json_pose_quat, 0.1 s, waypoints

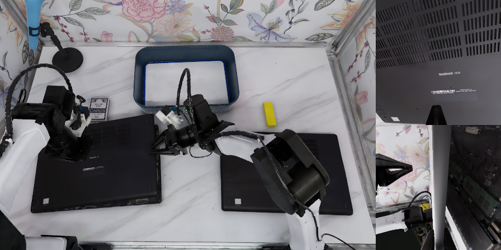R 286 100 94, -27 92 -30, 6 -29 -95, 8. L 256 294 118, 1 -2 -100, -14 -99 2, 0. Camera 1 -5 862, 43 0 -90, 1 -100 0
{"right": {"position": [0.286, 0.100, 0.094], "rotation": [0.586, -0.798, -0.106, 0.090], "gripper": 0.008}, "left": {"position": [0.256, 0.294, 0.118], "rotation": [0.008, 0.998, -0.068, 0.003], "gripper": 0.000}}

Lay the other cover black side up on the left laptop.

{"right": {"position": [0.284, 0.096, 0.056], "rotation": [0.549, -0.825, -0.080, 0.106], "gripper": 0.006}, "left": {"position": [0.257, 0.284, 0.098], "rotation": [0.001, 0.999, -0.054, 0.002]}}
